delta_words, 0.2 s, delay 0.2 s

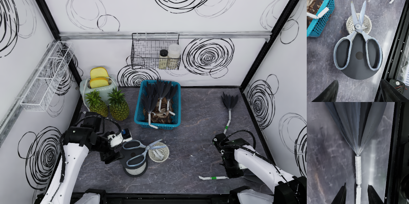R 381 862 262, 36 93 -7, 5 -9 -99, 35. L -149 709 308, 50 85 17, 33 -1 -94, 66. Camera 929, 0 78 63, 100 0 0

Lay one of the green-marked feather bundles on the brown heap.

R right 13 down 31 tipaway 2 ccw 2 tipleft 1 open 1 L right 0 tipaway 0 close 1
